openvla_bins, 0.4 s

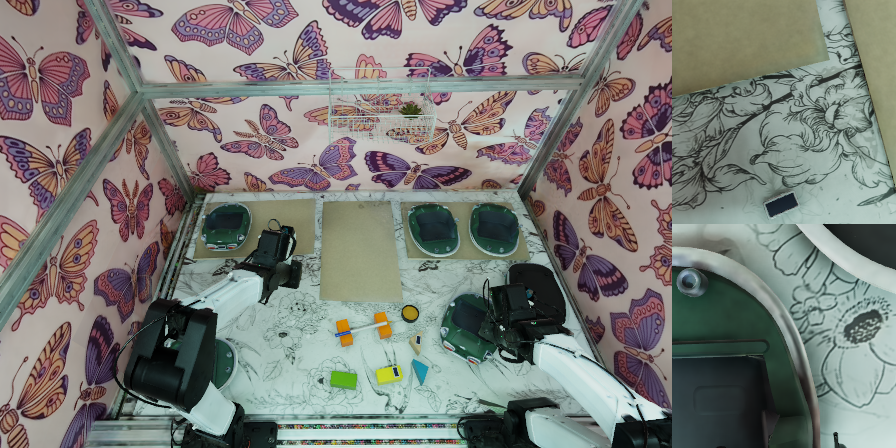R 399 265 856, 23 25 94, 83 46 -33, 44. L -126 123 939, 14 5 99, 98 14 -15, 24. Camera 883, -2 -63 -77

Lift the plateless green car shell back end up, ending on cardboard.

128 128 128 128 128 128 118 128 128 128 128 128 128 63
